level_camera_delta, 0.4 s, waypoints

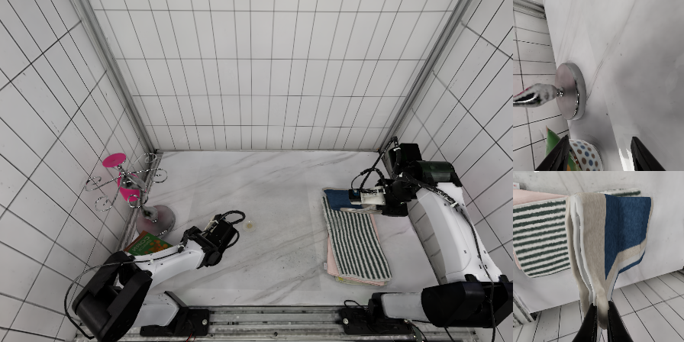R 377 630 397, 4 96 28, 9 -29 95, 9. L -222 807 374, -52 62 58, 61 75 -25, 55. Camera 879, 0 76 65, 100 0 0

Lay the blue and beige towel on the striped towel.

R488578416480500503491 L490503474526519558501
